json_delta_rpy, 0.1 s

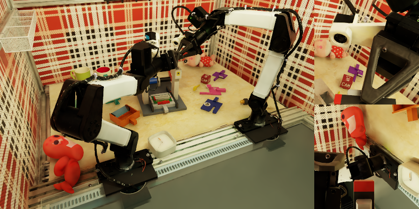R 232 -17 291, -12 86 -50, 3 -50 -87, 13. L 210 38 308, 56 -83 3, -78 -51 36, 76. Camera -517 394 640, 75 -32 -58, -39 -92 0

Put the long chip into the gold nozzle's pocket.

{"right": {"position": {"x": 1.0, "y": 0.7, "z": 2.2}, "rotation": {"roll": 0.4, "pitch": 0.4, "yaw": -0.1}, "grip": 0.00}, "left": {"position": {"x": -2.4, "y": -0.1, "z": -1.7}, "rotation": {"roll": 0.0, "pitch": -0.5, "yaw": 0.3}, "grip": 0.84}}
